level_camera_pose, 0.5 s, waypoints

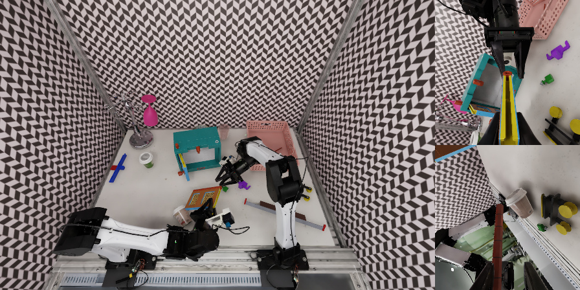R 1 725 392, -82 38 -44, 49 85 -18, 33. L -33 691 282, 28 20 94, 46 83 -31, 14. Camera 878, -1 77 64, 100 1 0
R500681348418538456549585482033 L492673320528520594546583469014

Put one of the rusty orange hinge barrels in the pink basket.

R496679345416531456546583469033 L492673320528520594546583469000
